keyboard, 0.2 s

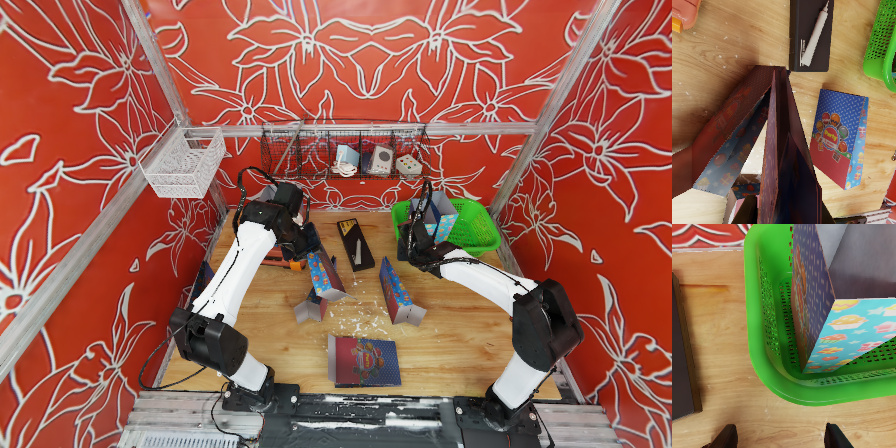R 225 724 559, 10 68 73, 99 -2 -11, 51. L -74 622 465, 38 89 27, 87 -44 23, 28. Camera 881, -2 74 67, 100 2 0

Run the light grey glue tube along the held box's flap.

R> a21 f2 w9 q1 x1 L> a13 r2 w14 q2 l2 x4
